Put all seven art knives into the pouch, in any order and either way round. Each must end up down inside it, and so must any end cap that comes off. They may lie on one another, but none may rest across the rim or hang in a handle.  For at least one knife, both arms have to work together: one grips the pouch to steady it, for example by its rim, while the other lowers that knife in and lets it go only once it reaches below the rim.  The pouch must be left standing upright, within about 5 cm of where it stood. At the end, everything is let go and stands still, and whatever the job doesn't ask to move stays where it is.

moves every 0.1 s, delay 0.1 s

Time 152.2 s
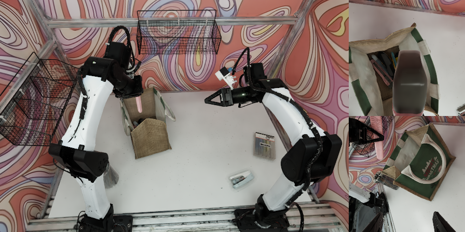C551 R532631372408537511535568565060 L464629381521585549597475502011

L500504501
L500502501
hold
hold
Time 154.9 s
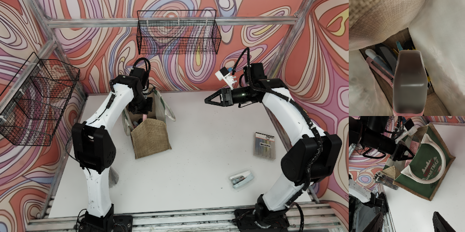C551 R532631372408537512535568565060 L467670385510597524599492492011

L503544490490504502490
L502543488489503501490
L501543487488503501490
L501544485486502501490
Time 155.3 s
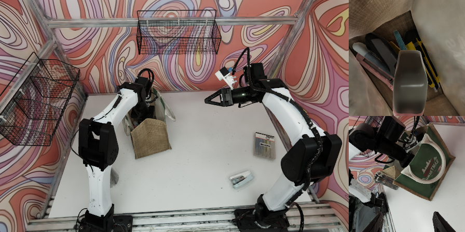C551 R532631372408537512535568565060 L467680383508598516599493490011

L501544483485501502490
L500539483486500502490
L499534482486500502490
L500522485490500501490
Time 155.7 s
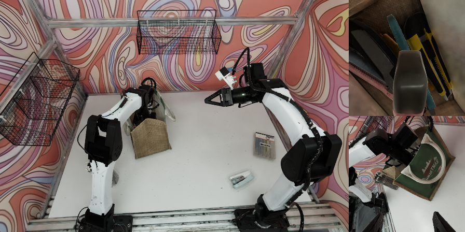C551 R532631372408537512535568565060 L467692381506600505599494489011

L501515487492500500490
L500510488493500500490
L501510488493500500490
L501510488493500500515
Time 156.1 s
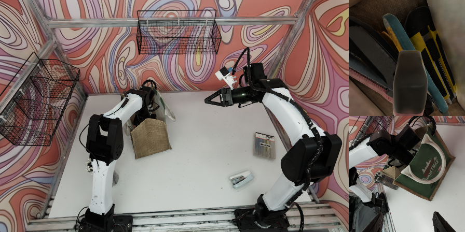C551 R532631372408537512535568565060 L467694381506600503599494489011

L500509488493500500515
L501509489494500500513
L503509491495500499500
L502508492495499500500
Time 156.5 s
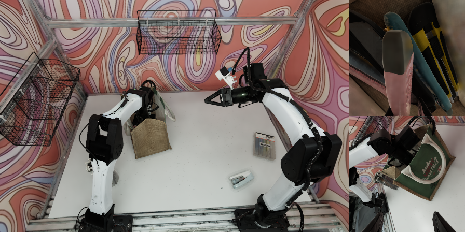C551 R532631372408537512535568565060 L466694380506600501599494490025

L502508492496499500500
L502492494497500500500
L501476496
L505457502502498499500
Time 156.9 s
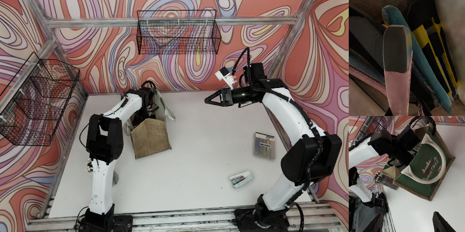C551 R532631372408537512535568565060 L466695378507600498599493490025

L508439510509496498500
L509427514516495497500
L509423514519494497500
L505415512522493496540
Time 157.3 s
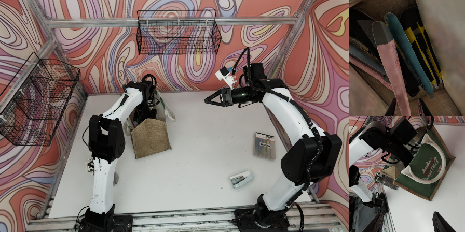C551 R532631372408537512535568565060 L469685380509600499599491492025

L501425510521494496540
L498417510524493495525
L494410508526492494505
L494423508523494495500
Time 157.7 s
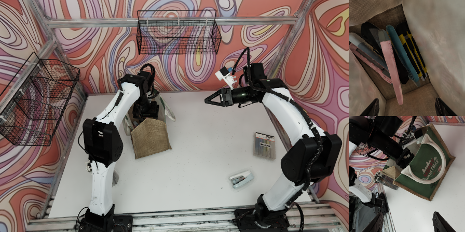C551 R532631372408537512535568565060 L471671382512599511599488495068

L492414506526493494500
L487408504528492492500
L488421504524493493500
L486412503527492491500
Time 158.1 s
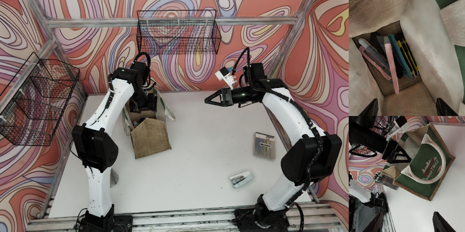C551 R532631372408537512535568565060 L470653381517595527599483497069

L487429505523493494500
L484421502525493492500
L481408501529492490500
L483417501527493491500
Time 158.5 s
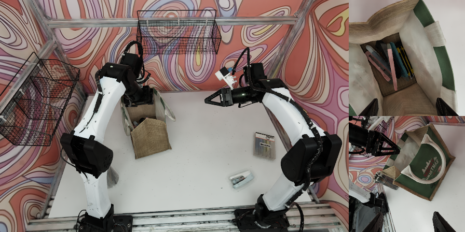C551 R532631372408537512535568565060 L468643381519591536598480499069

L486430501523494493500
L492449501518496495500
L494462503514497497500
L494465503513497497500
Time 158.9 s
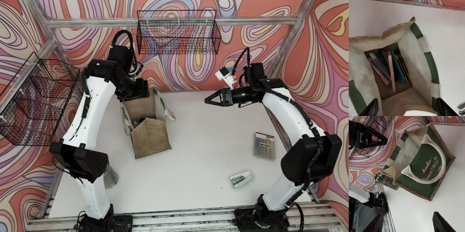C551 R532631372408537512535568565060 L466632380522586546597475500069

L493465503513497498500
L493466503513497498500
L494470501511497498500
L496481501507498499500
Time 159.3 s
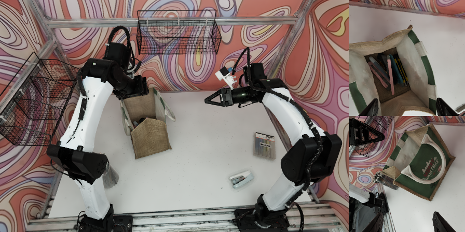C551 R532631372408537512535568565060 L465625381524581554596472499069

L498494502503499500500
L499505503
L500509502
L500510501497500501500
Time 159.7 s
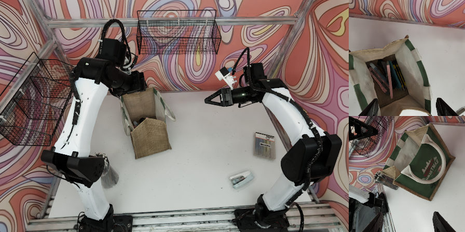C551 R532631372408537512535568565060 L465621381524578558596472499069

L500509501497500501500
L501508501
L501507501
L501507501
L501506501
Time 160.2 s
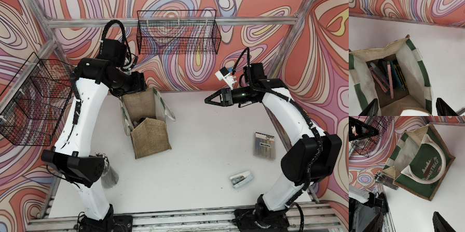C551 R532631372408537512535568565060 L464622381523578558596472499069

L501505500
L500504500
L500502499
hold
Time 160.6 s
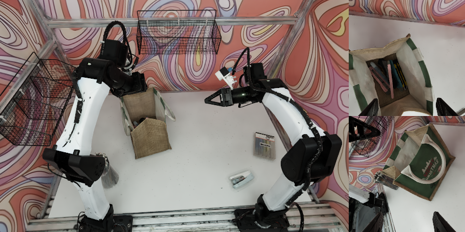C551 R532631372408537512535568565060 L465623382523579557596473499069

hold
hold
hold
hold
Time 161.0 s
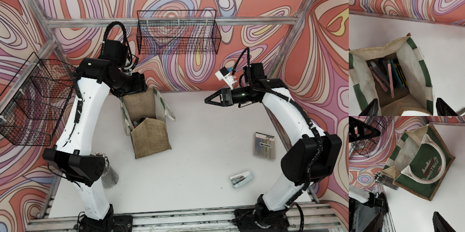C551 R532631372408537512535568565060 L465624381523579556596473500069

hold
hold
hold
hold
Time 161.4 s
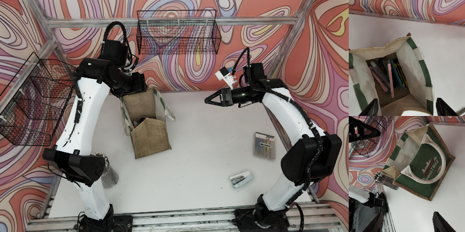C551 R532631372408537512535568565060 L465624381523580556596473500069

hold
hold
hold
hold
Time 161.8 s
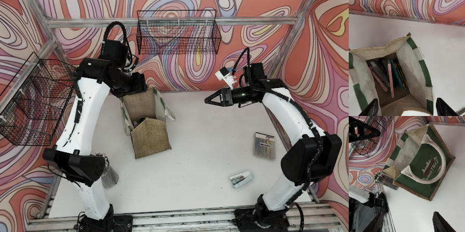C551 R532631372408537512535568565060 L465624381523580556596473500069

done
